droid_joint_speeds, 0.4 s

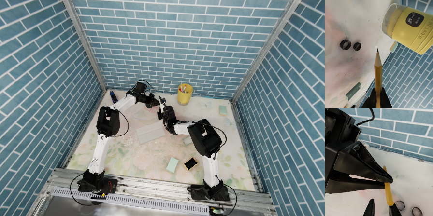R joints 33 120 67 34 10 2, 494 -11 114, 87 37 -31, 40 -92 2, 19. L joints -18 142 122 -29 49 -74, 532 1 118, 19 -85 -50, 50 -36 79, 7. Camera -122 -42 861, 64 2 -77, 5 -100 2

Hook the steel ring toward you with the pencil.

[0.01, 0.00, 0.00, 0.01, 0.00, 0.00, 0.80, 0.00, 0.01, 0.01, -0.01, 0.00, 0.01, 1.00]
